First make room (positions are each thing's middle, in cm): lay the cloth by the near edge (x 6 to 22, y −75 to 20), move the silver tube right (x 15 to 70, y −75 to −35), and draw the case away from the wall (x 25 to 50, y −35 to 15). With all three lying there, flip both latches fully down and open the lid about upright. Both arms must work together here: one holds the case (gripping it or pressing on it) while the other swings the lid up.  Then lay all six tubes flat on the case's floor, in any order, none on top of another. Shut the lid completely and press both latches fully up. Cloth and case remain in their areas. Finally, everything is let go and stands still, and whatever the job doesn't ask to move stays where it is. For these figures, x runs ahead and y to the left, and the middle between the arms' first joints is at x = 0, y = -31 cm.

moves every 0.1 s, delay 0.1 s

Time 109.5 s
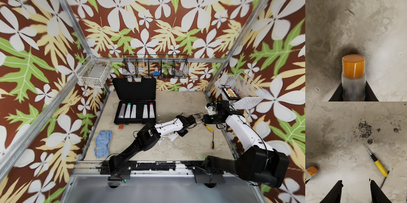C551 R606669336498593536600502501044 L558697325516598514558502418030

R489497512506495503536 L471407519505491491500
R479495520510491506536 L454424534505484491500
R458492536518483511519 L433453548503477495500
R439491546524476515500 L424474555502474498500
R426492552527471518500 L424487553501474499500
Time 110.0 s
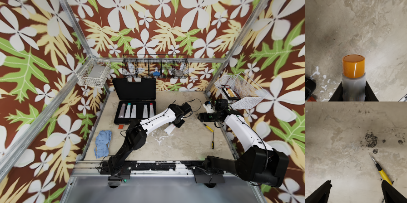C551 R599667342490589545599506510079 L544672335520596520570501428030

R422492553528469520500 L428488549502475498500
R422489553530468520500 L432484547504476497500
R422486552531468520500 L432480548505476496500
R422484550532468520500 L432479549505476496500
R422483548532467521500 L431482549505475497500
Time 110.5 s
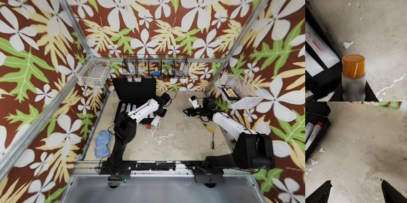C551 R572668362453566558586519548079 L513675356509597523590502456030

R423482546532467521500 L430485547505475498500
R424476546533467521500 L431488546504476498500
R424472546534468521500 L437489546505477498500
R425472543533468522500 L442491548505478498500
R429479542528470520500 L452503542504483499500
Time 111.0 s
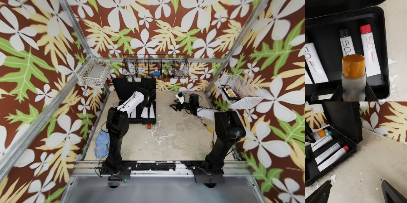C551 R543670382420534549556515581079 L485673375502596528599501488030

R434486540524471519500 L461512536503487499500
R450490542517479514500 L473522525503493499500
R464494543510485509500 L482526522504497499500
R480494538504492505500 L490526516505499499500
R488495533501496503500 L494529511503501499500
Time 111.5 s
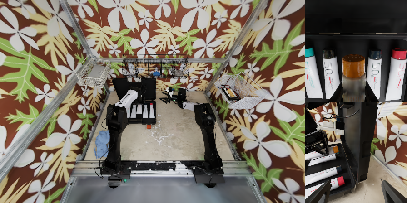C551 R521668404405507530530499595079 L470681386498596529600501503030

R494501520498497501500 L497529507
R497506513496498500500 L499527506
R498512505495498500500 L499524504
R499513500494499500500 L499523504502501499500
R499513498494499499500 L499518503
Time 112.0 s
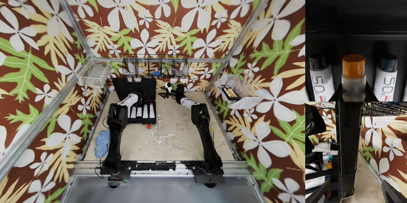C551 R518663413404503528528494596079 L469694387498596529600501502030

R500513498495499499500 L498514501501500500500
R500512498495499499500 L498507501
R500511499496499500500 L498502502
R500510499496499500500 L498500502
R500509499497500500500 L498500501
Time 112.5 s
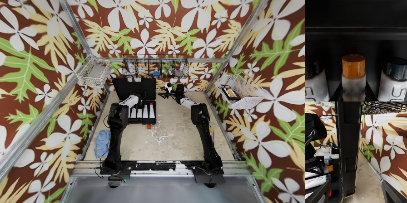C551 R518664412404504527527496596079 L469698387498596529600501502030

R500505499 L498500501
L498500500
L498499500
L498499500
L499498501
